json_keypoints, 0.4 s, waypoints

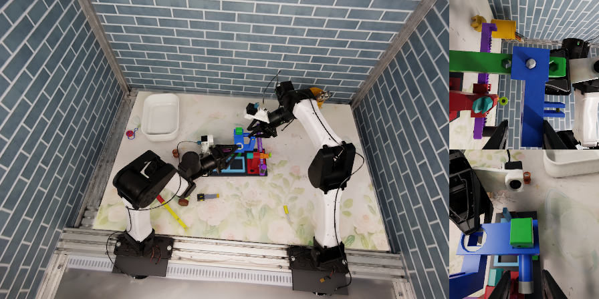R 414 -48 174, -13 73 -67, 99 9 -9, 33. L 337 13 155, 56 -83 3, 5 7 100, 35. Camera -107 35 911, 51 2 -86, 7 -100 2
{"right": {"points": [429.1, -135.6, 254.8, 387.7, -50.4, 176.6, 439.9, -45.6, 171.9]}, "left": {"points": [270.2, 112.0, 151.4, 338.7, 14.5, 182.8, 336.2, 10.7, 127.5]}}

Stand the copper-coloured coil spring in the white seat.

{"right": {"points": [432.2, -174.1, 285.8, 401.8, -84.5, 207.3, 455.1, -83.9, 205.5]}, "left": {"points": [258.4, 145.2, 163.1, 324.7, 42.0, 174.6, 321.6, 49.0, 119.1]}}
